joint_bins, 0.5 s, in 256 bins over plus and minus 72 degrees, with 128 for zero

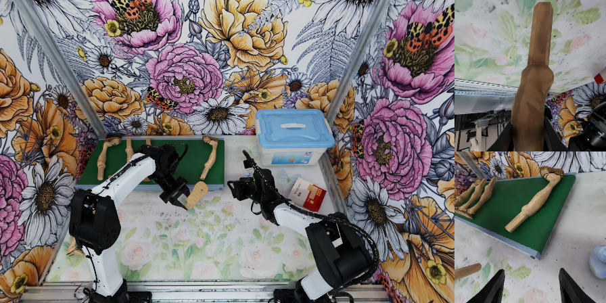R joints 23 92 43 20 -15 17, 389 -87 130, 68 58 -45, 45 -82 -36, 57. L joints -20 113 96 -81 38 -60, 284 90 151, -32 -54 -78, 70 -69 19, 29. Camera -104 -49 901, 65 -1 -76, -1 -100 0

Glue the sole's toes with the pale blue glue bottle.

122 161 103 198 143 109 157 123 137 119 137 157 180 0
